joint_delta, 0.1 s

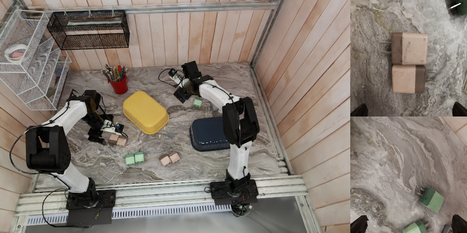R joints 21 110 86 -28 1 -30, 474 -128 126, 57 21 -79, 67 -68 30, 92. L joints -5 95 65 -62 11 101, 276 247 69, -5 -18 -98, -96 28 -1, 92. Camera -188 -47 948, 52 -3 -85, -7 -100 -1

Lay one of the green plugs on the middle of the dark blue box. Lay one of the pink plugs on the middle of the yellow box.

R468567569420497616501 L502500496490504502501
